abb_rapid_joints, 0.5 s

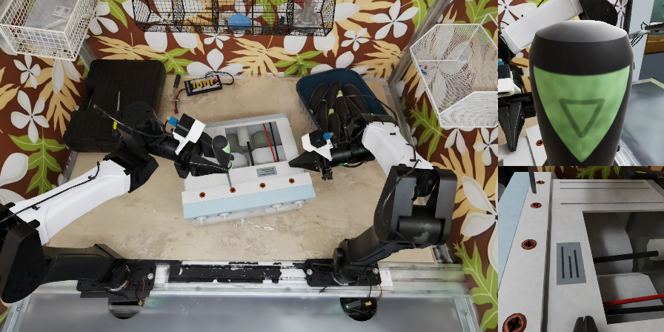R joints -5 90 61 -74 -67 -106, 245 -171 180, -2 93 -37, 100 3 2, 0. L joints -32 77 48 31 78 -2, 179 0 308, -34 -94 -1, -94 34 1, 29. Camera -113 -36 834, 48 -2 -88, -2 -100 1
T_ROB_R: MoveAbsJ [-5.3,89.7,61.1,-74.4,-67.3,-106.3], vmax, fine, tool0;
T_ROB_R: g_MoveTo 0.0;
T_ROB_L: MoveAbsJ [-31.8,76.5,47.8,30.6,77.8,-1.8], vmax, fine, tool0;
T_ROB_L: g_MoveTo 29.4;

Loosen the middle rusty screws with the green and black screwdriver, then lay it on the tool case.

T_ROB_R: MoveAbsJ [-5.3,90.0,59.6,-73.9,-63.3,-106.3], vmax, fine, tool0;
T_ROB_L: MoveAbsJ [-31.5,81.1,48.8,35.4,82.7,-3.2], vmax, fine, tool0;
T_ROB_L: g_MoveTo 0.0;
